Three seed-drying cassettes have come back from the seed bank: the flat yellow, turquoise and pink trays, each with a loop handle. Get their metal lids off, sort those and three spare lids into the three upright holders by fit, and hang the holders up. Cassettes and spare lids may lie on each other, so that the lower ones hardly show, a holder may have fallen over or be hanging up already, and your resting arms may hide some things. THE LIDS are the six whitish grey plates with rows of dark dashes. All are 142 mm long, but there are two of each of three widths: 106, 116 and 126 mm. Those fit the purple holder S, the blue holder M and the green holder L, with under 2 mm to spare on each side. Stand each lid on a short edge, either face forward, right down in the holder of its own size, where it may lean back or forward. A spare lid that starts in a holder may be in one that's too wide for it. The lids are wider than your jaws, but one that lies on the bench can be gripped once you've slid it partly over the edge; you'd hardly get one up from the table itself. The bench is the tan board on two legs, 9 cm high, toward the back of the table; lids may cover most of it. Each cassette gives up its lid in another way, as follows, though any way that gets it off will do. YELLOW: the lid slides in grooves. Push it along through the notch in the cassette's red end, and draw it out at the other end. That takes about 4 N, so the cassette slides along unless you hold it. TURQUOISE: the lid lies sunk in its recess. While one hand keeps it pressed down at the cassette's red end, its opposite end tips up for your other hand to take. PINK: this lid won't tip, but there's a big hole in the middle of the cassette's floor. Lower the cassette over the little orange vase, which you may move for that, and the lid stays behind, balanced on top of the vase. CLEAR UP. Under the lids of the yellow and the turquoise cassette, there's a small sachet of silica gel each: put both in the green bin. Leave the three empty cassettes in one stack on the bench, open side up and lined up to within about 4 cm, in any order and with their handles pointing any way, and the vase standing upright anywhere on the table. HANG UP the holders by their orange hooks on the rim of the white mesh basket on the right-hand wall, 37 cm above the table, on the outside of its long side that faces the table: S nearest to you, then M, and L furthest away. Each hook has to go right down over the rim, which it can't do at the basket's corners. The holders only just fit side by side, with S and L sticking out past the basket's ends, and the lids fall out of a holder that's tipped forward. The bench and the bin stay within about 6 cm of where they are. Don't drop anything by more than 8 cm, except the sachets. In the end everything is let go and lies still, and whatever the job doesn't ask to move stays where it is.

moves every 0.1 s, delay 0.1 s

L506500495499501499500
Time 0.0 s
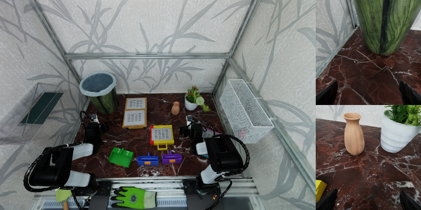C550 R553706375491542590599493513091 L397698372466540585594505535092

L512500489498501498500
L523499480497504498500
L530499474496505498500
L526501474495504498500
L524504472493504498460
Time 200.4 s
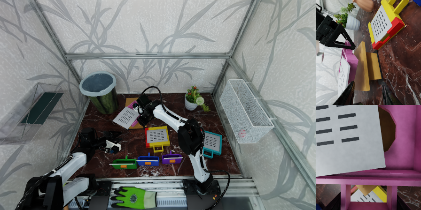C550 R477693373469592525564501577064 L444691345576536554493587451041

L494475513531511491500
L494476511528511493500
L497476507523509495500
L498476505521507497500
L499480505518506498500
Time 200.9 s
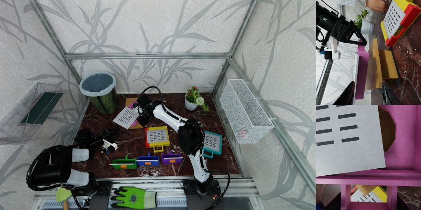C550 R477693373469592525564501577064 L439690351583512554500597478041

L498487506514505498500
L497490506511504498500
L497490507512503498500
L497489509513503499500
L497489509512502500500
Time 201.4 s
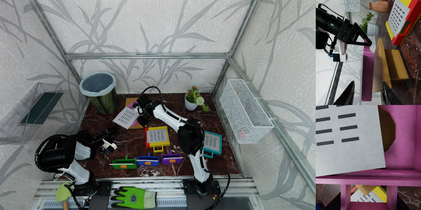C550 R477693373469592525564501577064 L439689353585504552502599490041

L497487508511502500500
L498487506508501500500
L498491504504501499500
L498493504
L498494504
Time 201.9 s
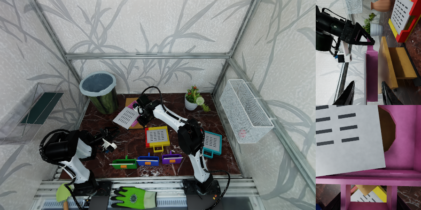C550 R477693373469592525564501577064 L439688354586500551501600499041

L498496504
L498497504
L499499502
hold
hold
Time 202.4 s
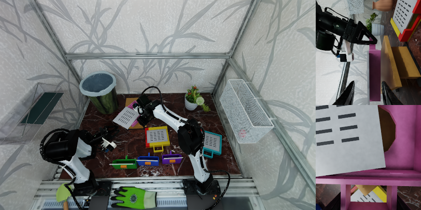C550 R477693373469592525564501577064 L438686355586499551502600500041

hold
L503500505500498501500
L506501510500497501500
L514501515
L521501518500497501500
L525502518
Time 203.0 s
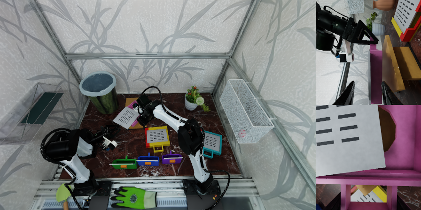C550 R477693373469592525564501577064 L441686357586498550502600500041

L525504518499497500500
L520503514499498500500
L516503511500499501500
L508501507
L505501504
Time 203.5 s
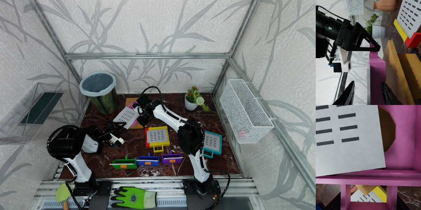C550 R477693373469592525564501577064 L450686361587498549502600500041

L502502503500498501460
L502502502500498501460
L502502502500498501483
L502501502
L502501501
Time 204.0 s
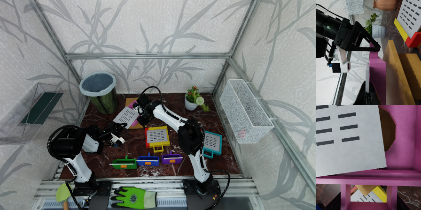C550 R477693374469592525564501577064 L450686362587499550502600499004

hold
L499499499500500500497
L498496497
L493491498499502500496
L489485498499503500496
